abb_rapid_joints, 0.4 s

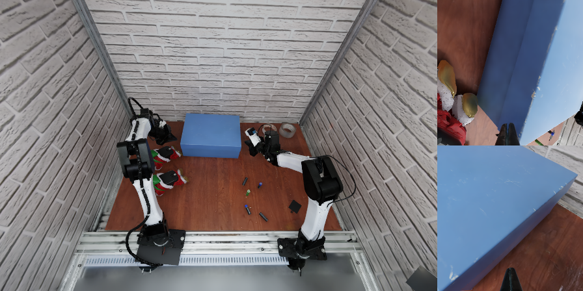R joints 20 115 69 16 -22 -19, 496 -66 111, 64 61 -47, 73 -67 12, 0. L joints 17 124 106 -60 40 -13, 471 337 127, 34 -57 -75, 32 -68 66, 0. Camera -135 83 886, 61 1 -79, 7 -100 4
T_ROB_R: MoveAbsJ [19.5,115.2,69.2,16.2,-21.8,-19.4], vmax, fine, tool0;
T_ROB_R: g_MoveTo 0.0;
T_ROB_L: MoveAbsJ [17.4,123.5,105.6,-60.3,40.0,-13.2], vmax, fine, tool0;
T_ROB_L: g_MoveTo 0.0;

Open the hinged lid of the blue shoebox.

T_ROB_L: MoveAbsJ [16.6,124.9,104.4,-55.1,40.6,-12.7], vmax, fine, tool0;
